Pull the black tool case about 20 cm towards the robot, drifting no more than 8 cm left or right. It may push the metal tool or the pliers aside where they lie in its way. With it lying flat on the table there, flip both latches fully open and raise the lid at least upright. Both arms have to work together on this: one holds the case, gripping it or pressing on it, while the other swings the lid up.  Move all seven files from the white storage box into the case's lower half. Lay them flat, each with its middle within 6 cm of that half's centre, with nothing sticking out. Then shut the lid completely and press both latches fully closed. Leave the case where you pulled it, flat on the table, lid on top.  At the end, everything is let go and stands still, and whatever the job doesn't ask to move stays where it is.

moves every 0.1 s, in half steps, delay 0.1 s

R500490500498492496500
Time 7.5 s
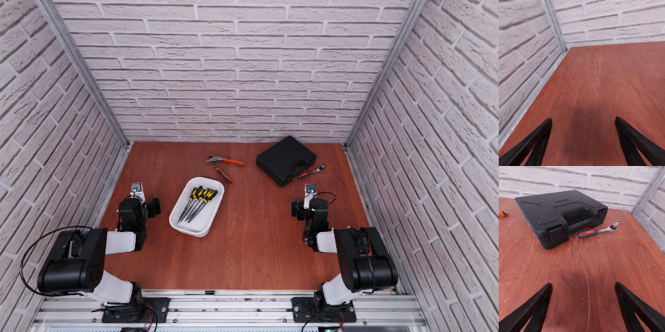C552 R563714372504548588600490501085 L395711371470542586595517525085

R498480501498486490500
R497454503495468478500
R494424511495450469500
R492408517494434461460
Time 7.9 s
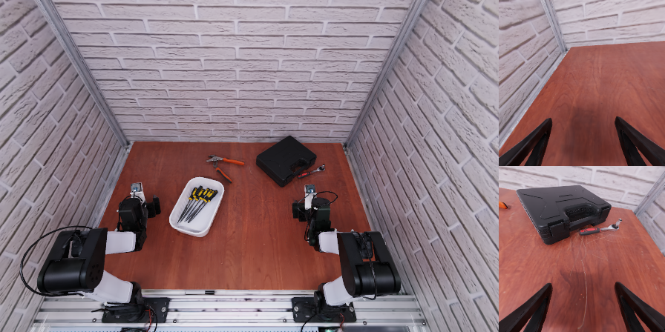C552 R564712371501551586599485508085 L395711371470542586595517525085

R484416513488424457460
R476450515479416450471
R471474519473410448491
R468502538472404445500
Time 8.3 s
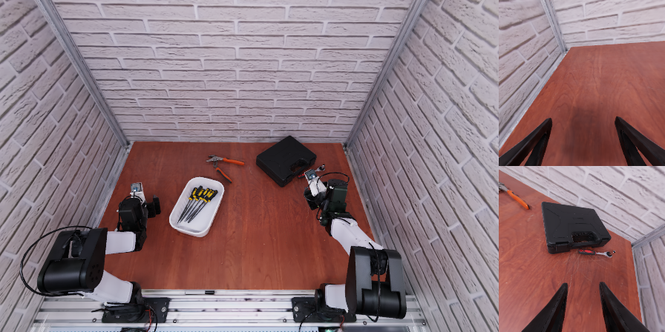C552 R565696378485553584586465537040 L395711371470542586595517525085

R469528550471400443500
R472542556471402443500
R475542552472404447500
R479536546477410451500
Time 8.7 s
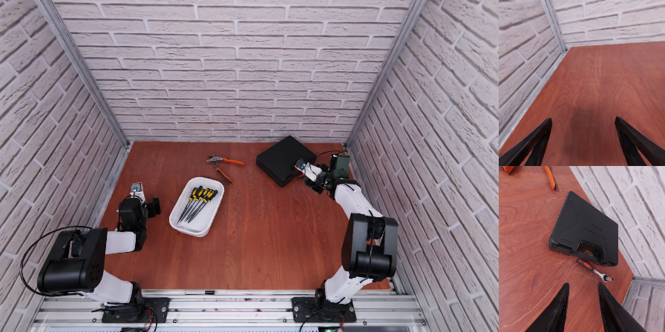C552 R564696392470569566548451573038 L395711371470542586595517525085

R479532542478416455500
R480534528476424460500
R479536522475428463500
R480536513474436465500
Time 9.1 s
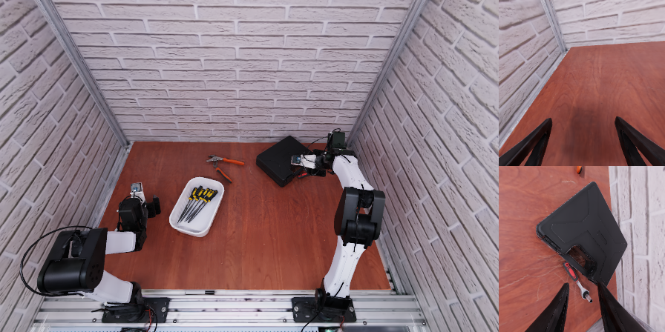C552 R564698406466580550506449586038 L395711371470542586595517525085

R485536506475444467500
R489536494475454474500
R491532484475464478500
R493528473478476485500
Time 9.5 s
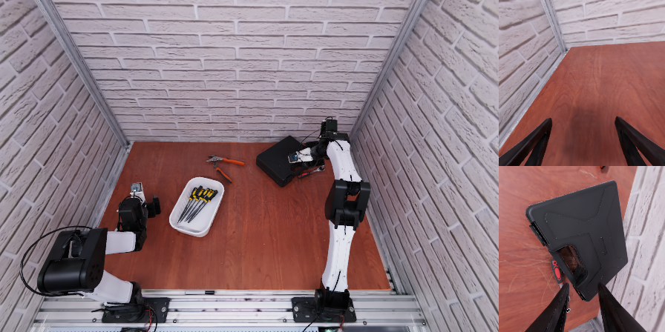C552 R562700414468587538476454585038 L395711371470542586595517525085

R494526466481484491500
R493522464483490496500
R493518475487494499500
R493516479489496500500
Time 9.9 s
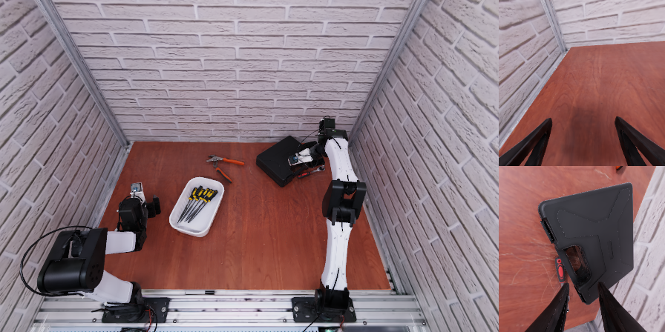C552 R562702412469590532468458585038 L395711371470542586595517525085

R492514482489498500500
R494512485491498500500
R494512492494498501500
R497508497
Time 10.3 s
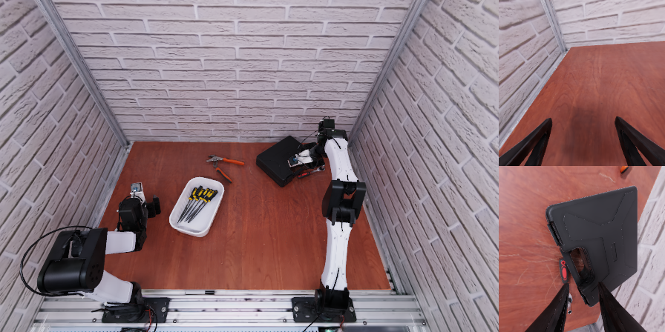C552 R562703411469591529467461586038 L395711371470542586595517525085

R500504500
hold
R500494504
R500494504
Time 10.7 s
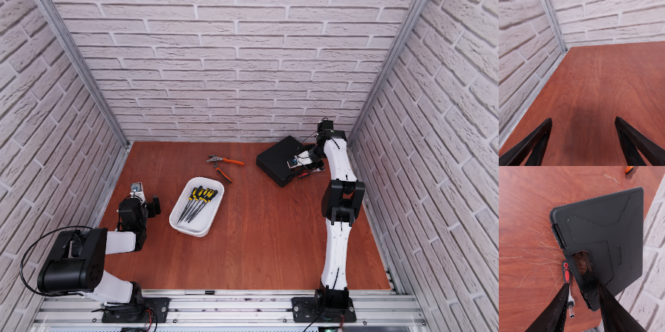C552 R561704410469591527467463587038 L395711371470542586595517525085

R500494504
R501496502
hold
hold
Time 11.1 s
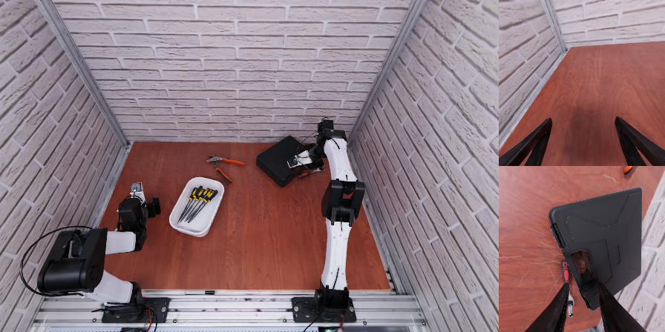C552 R561704410469591527466463586038 L395711371470542586595517525085

R497516497496502500500
R491532495492502497500
R486552493488502497500
R485572491484502494500
R488584492480504494500
R495582493482504493500
R500570496484506494500
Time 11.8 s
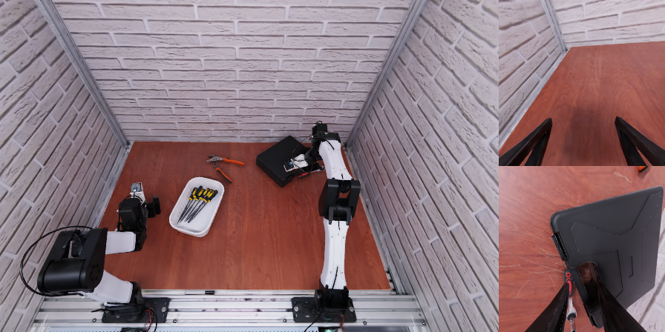C552 R558712409470593521464469588038 L395711371470542586595517525085

R502552499489506494500
R501528502493506494500
R502516504496504495500
R501508502
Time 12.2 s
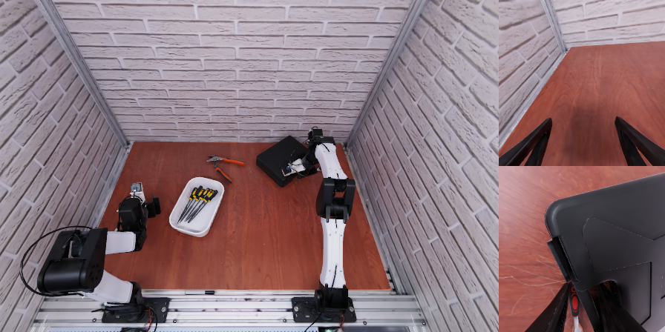C552 R558720409473595517464474590038 L395711371470542586595517525085

R501506497
R501508493495504498500
R501510493495504498500
R499510494
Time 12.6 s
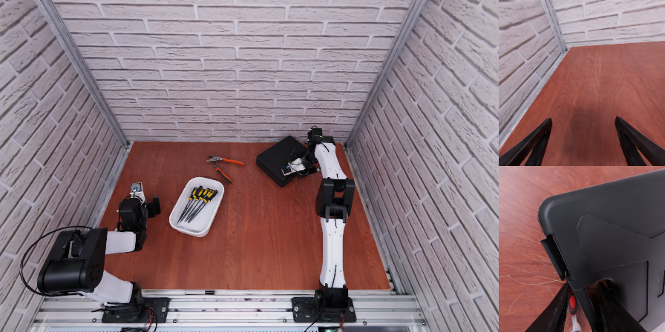C552 R558719410473595517465474590038 L395711371470542586595517525085

R500508496
R500508496
R500506496
hold
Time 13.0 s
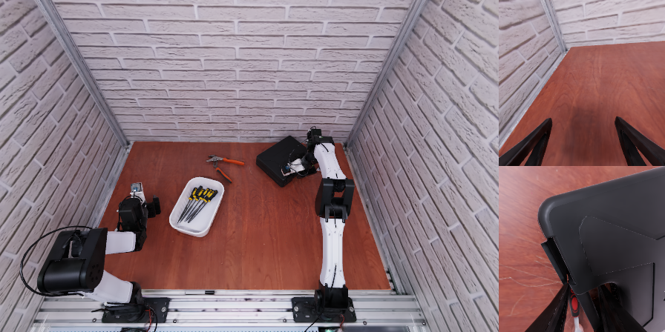C552 R558720409474595516466475591038 L395711371470542586595517525085

hold
hold
hold
hold
R499496503
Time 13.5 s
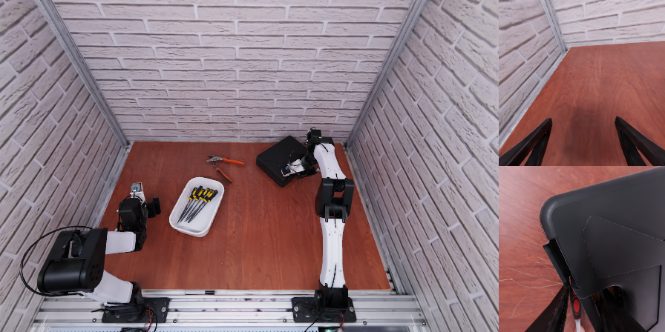C552 R558721409474595515466476591038 L395711371470542586595517525085

R491494500501502502500
R482494495500504500500
R471494489498508501500
R464484487497510499500
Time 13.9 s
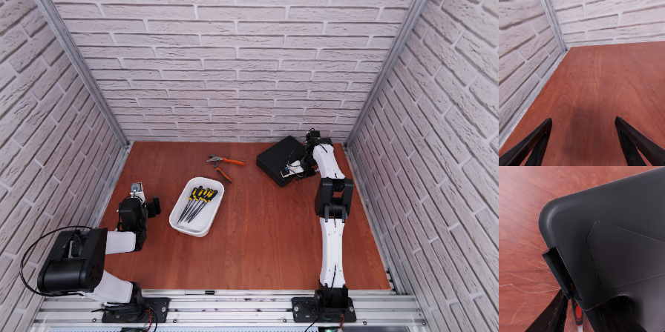C552 R557723408474596513467478592038 L395711371470542586595517525085

R459470481499512498500
R451462473498512501500
R435462461496510502500
R424464456496510502500
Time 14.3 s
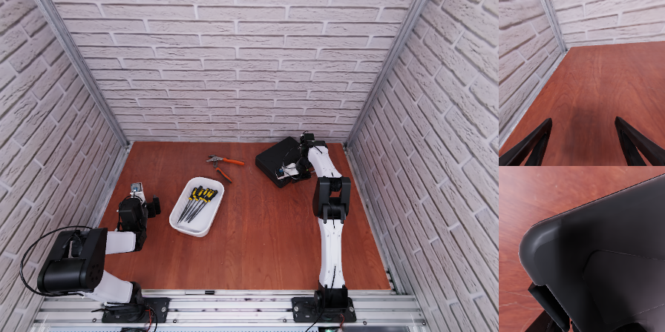C552 R553725405477597512472481594038 L395711371470542586595517525085

R421468447493510503495
R422468440491510504495
R430470428486512504495
R436472419485512505500
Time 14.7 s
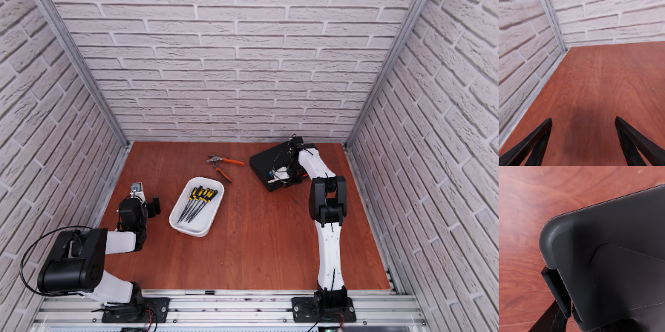C552 R543724397479597509477487596034 L395711371470542586595517525085

R444472406485514505495
R450472395482514503500
R460476387482514503495
R467478384480516504500
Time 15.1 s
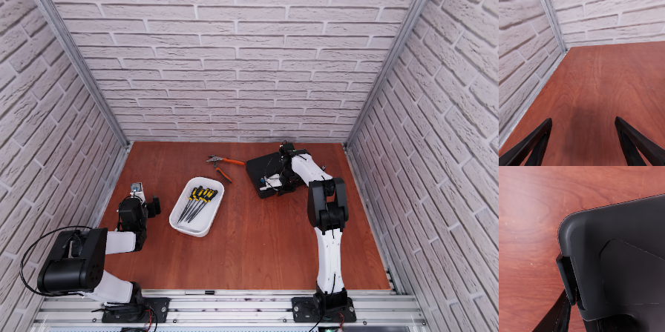C552 R535723384479598504483493598029 L395711371470542586595517525085

R477480381485516506500
R481480382488514507500
R487478384492514508494
R488480387492514508494
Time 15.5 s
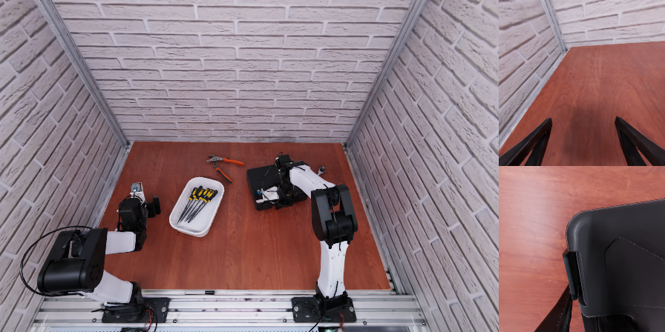C552 R532723366480598499489499599026 L395711371470542586595517525085

R487478410495512509493
R489480429497510508500
R488482457497508508500
R491486474497506508500
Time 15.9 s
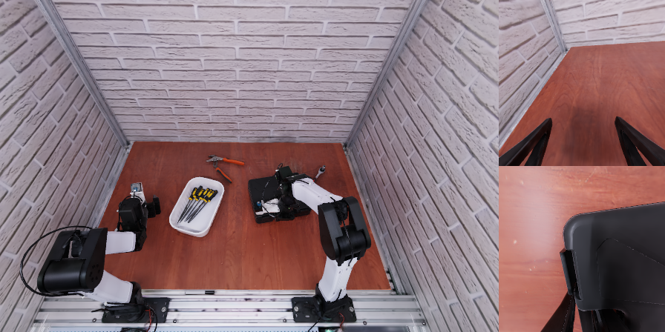C552 R532722353479598499493499600019 L395711371470542586595517525085

R490486482496504506500
R491486484496502506500
R491486484496502506500
R491486484496502506500
R492486486496502506500
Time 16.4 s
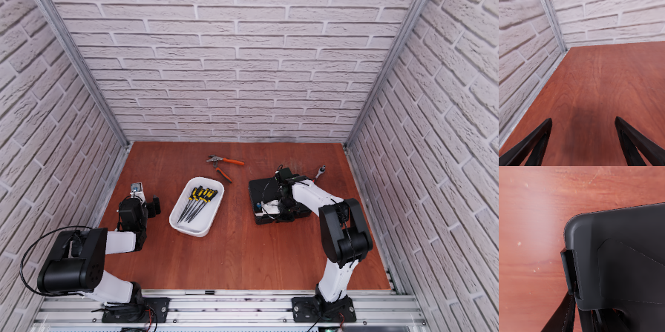C552 R531722352479598499495499600018 L395711371470542586595517525085

R493486488496502506500
R494488492
R498492494
R499494498
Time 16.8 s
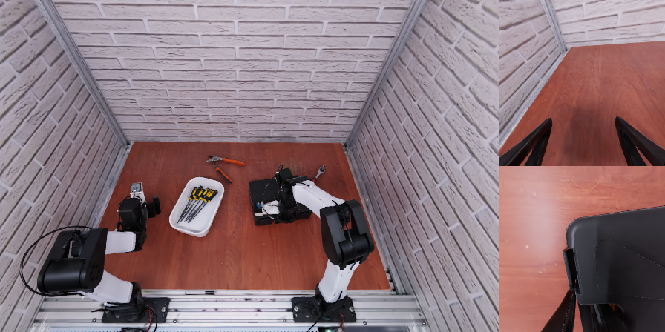C552 R531720351477597498496501600018 L395711371470542586595517525085

hold
hold
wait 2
R507500501500492500506
R512500502500486500506
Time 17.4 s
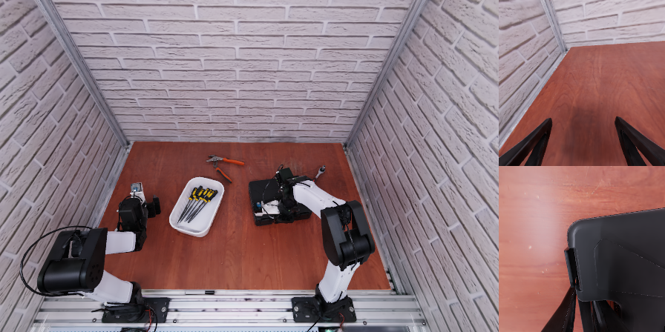C552 R530720350476597498496501600019 L395711371470542586595517525085

R514500503500482500510
R516502506502480499506
R520486511504484498500
R522468515504490498500
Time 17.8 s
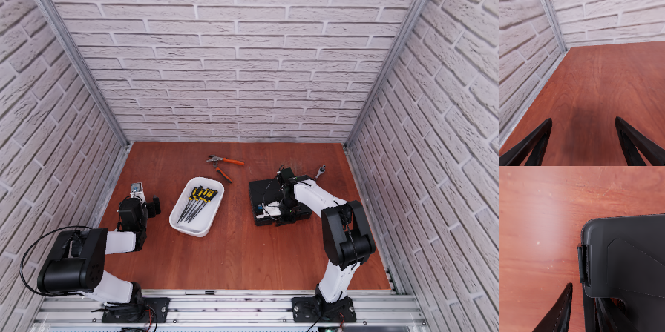C552 R531719349475597494488503599029 L395711371470542586595517525085

R540438517503494497500
R556412519505496496500
R558414518507498497500
R552430515507496497500
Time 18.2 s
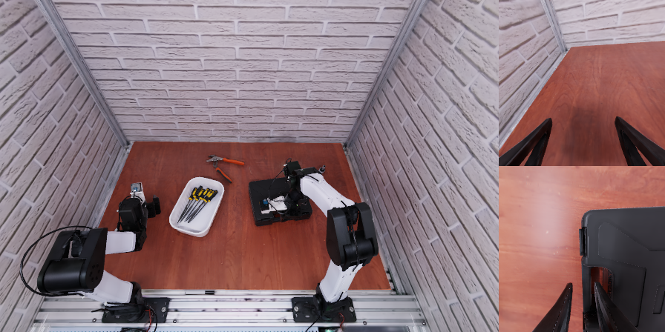C552 R536709350475597493487503599029 L395711371470542586595517525085

R534466507503494497500
R521490508502494495500
R512502512505496496500
R511504519507498497500
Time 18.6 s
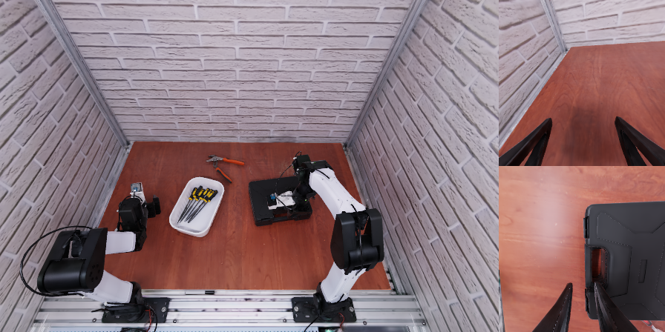C552 R540702349475596492486504599029 L395711371470542586595517525085

R510504524509498496500
R508504525509498496500
R508504523509500496500
R508504523507500497500
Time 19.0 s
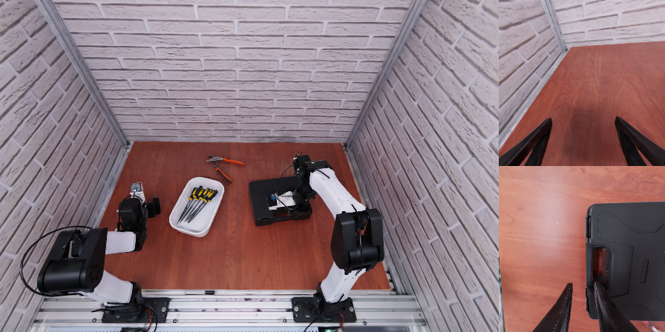C552 R541702349475596492485504599029 L395711371470542586595517525085

R508504518507500497500
R506504513
R504506505
R502506499
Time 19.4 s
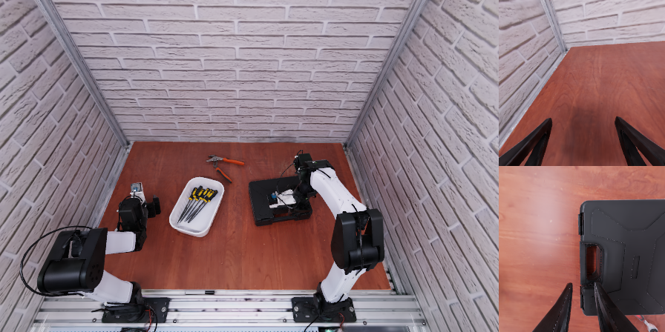C552 R541702352475597496485500599029 L395711371470542586595517525085

R501504497
R500504496
R498504496
R498504496
R498504496
R500504496
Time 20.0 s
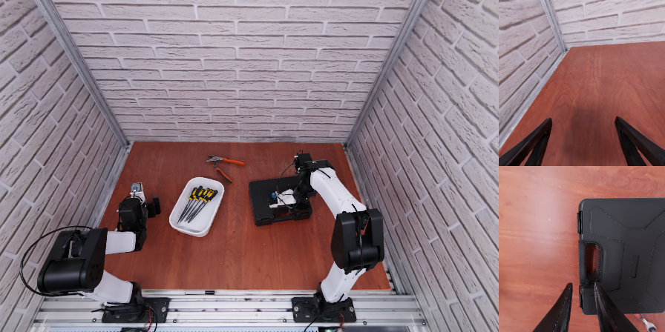C552 R542702352476597497485500599029 L395711371470542586595517525085

R500502496
hold
R498502496
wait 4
R514506498498500494500
R526508500500500489500
R560516502502500475491
R590522507504500463491
R595524509505500461483
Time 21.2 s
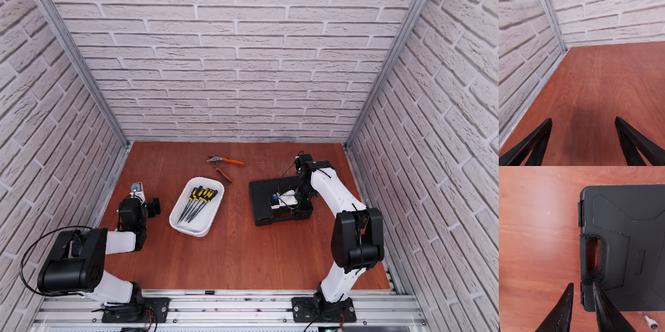C552 R546704352482598496486501599024 L395711371470542586595517525085

R586524513508498464487
R555528511507496475485
R533532512506496484492
R516520513507496491500
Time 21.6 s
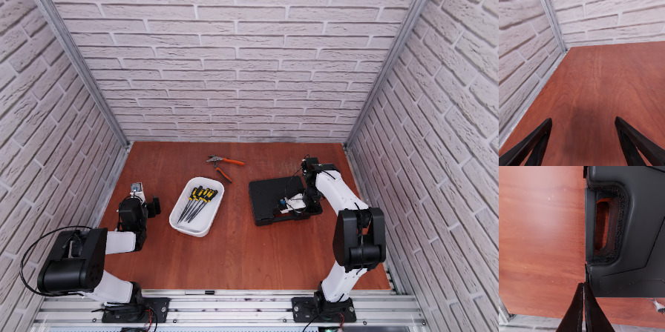C552 R557709352497600496486503599000 L395711371470542586595517525085

R511512515507498495500
R506502515506498498500
R505500511
R506500508
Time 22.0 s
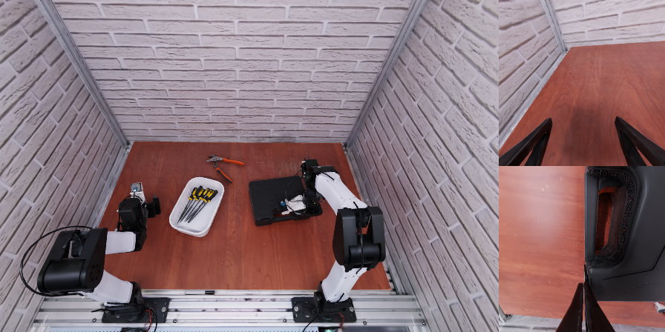C552 R558711352499600497486503599000 L395711371470542586595517525085

R506498508
R505498507
R502498506
R502498504
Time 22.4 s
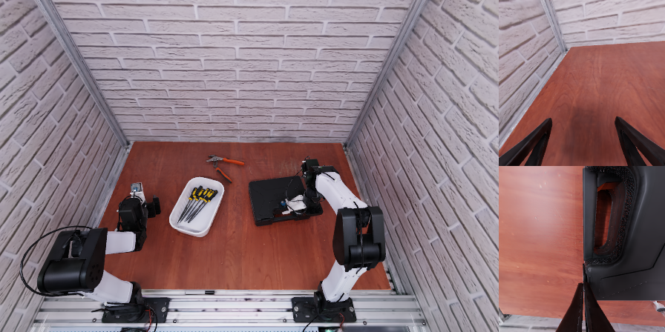C552 R559711353499600498485502599000 L395711371470542586595517525085

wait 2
R502498504
R502496504
R502502504
R502506504
R500506504
R501506502
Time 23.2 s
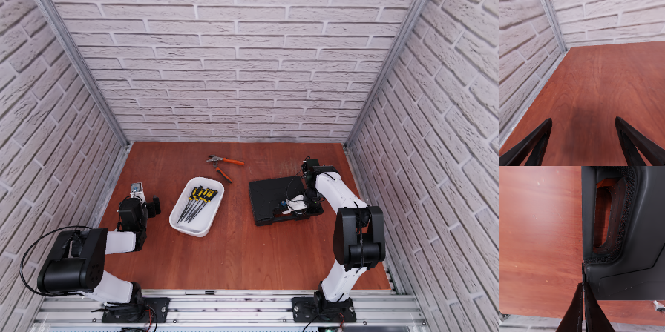C552 R559711354499600499485501599000 L395711371470542586595517525085

R498506512504500498500
R496506521506500499500
R497516512502500499500
R498522501496500500500
